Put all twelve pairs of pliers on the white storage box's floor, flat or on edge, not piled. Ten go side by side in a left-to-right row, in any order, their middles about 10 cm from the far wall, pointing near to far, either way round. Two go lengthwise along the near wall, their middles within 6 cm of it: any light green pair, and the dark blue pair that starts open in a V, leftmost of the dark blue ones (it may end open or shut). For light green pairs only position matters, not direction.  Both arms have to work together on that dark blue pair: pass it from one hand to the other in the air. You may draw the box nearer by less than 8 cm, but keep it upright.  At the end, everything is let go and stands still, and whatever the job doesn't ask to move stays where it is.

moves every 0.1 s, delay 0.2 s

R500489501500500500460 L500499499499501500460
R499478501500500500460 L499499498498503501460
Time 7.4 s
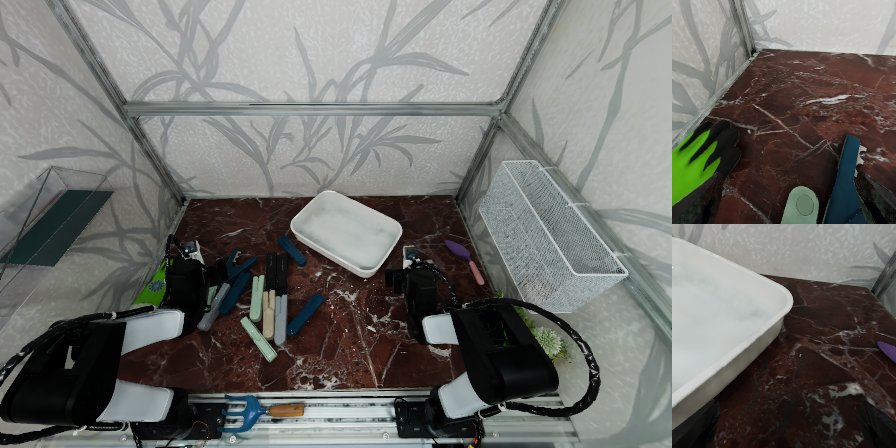C550 R556681360506536593599487498094 L396678360471542586595505530095

R491462501497495496473 L499497496495505501467
R483450503494490492494 L499494494494507502488
R470463500487481484500 L498490492493510502494
R459487493479473477500 L499488491492512503500
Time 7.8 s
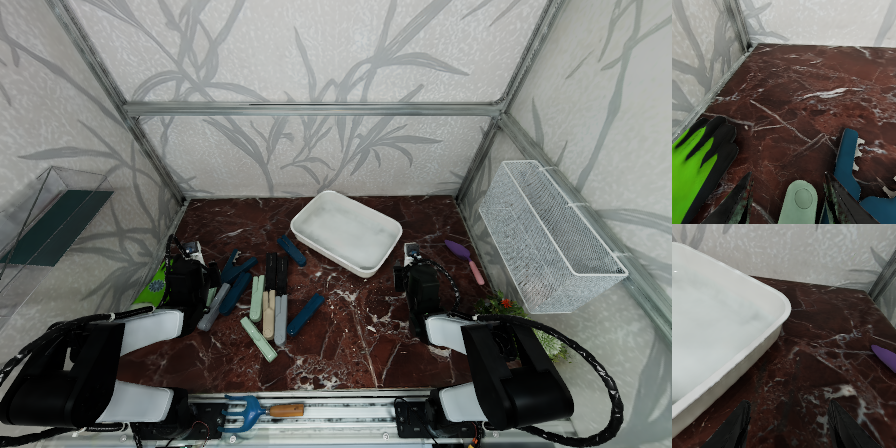C550 R555671361505536593599485500049 L396679359474546585596506526044

R454513487472468472500 L500489489491513502500
R454522484471465470500 L503488488491514502500
R455520484473462471500 L505488486491515501500
R455518483475460473500 L506489484491516501500
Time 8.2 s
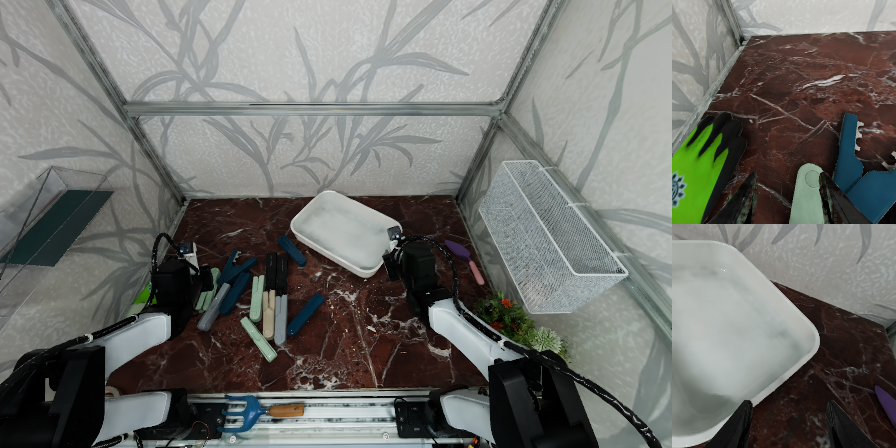C550 R543663362492549587591469526049 L395677355480552583598509518044

R456516479476458475500 L507489482492516500500
R456514476478457476500 L508488480492516500500
R456512472479455478500 L510488479493515499500
R457511469480454480500 L511486478494515499500
